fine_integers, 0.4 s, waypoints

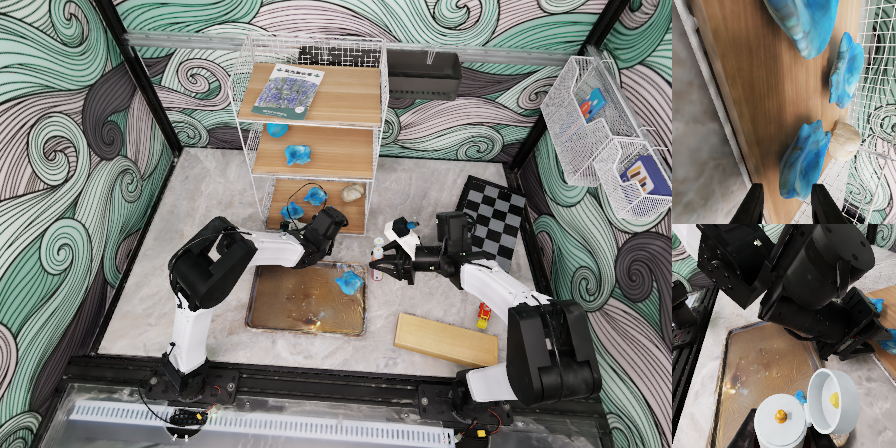R 271 -93 159, 10 94 -32, 96 -17 -21, 28. L 432 34 44, 78 -8 -63, 62 -11 78, 31. Camera -132 -21 894, 56 3 -83, 6 -100 1
27115,-9264,15950,-16421,-11829,-9645,2761,43156,3434,4366,17969,15510,7769,3101

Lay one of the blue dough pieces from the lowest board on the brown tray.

27096,-9266,15955,-16403,-11831,-9643,0,45404,3120,4197,17810,15712,7581,3180
